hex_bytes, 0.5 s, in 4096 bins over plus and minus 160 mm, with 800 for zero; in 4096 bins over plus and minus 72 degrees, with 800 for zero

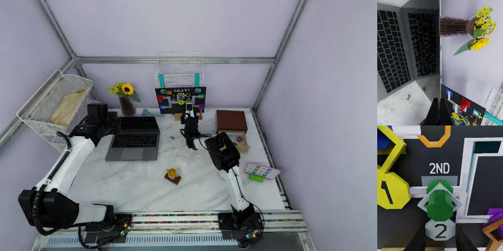R 9 714 706, -2 -3 100, 100 -3 2, 35. L -344 611 530, -1 62 79, -1 -79 62, 0. Camera 881, 1 78 63, 100 -1 0

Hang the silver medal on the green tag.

7F57FF7FC7F88088077E1800800800800800800FFF
